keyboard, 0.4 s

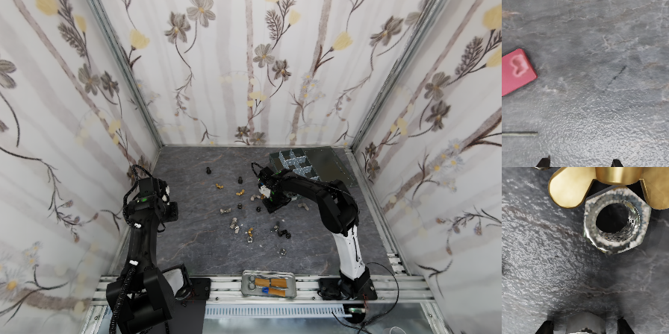R 121 868 458, -1 100 0, 83 1 56, 38. L -308 747 366, -6 93 37, 98 -1 18, 39. Camera 884, 1 77 63, 100 -2 0

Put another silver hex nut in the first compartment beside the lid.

R> x38
